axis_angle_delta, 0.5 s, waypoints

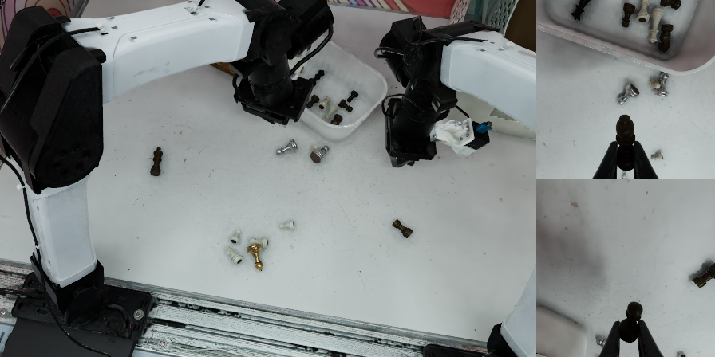R 314 -142 73, 0 -1 -100, -100 -8 0, 15. L 323 59 120, 18 -12 -98, -26 -96 7, 16. Camera -121 3 717, 48 8 -87, 17 -98 1

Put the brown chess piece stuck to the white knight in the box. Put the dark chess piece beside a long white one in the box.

right position: 0.0 0.0 0.2; rotation: -0.16 0.31 0.94 0.4; gripper: 0.0
left position: 7.9 -4.7 0.0; rotation: -0.11 -0.55 -0.83 10.3; gripper: 0.0
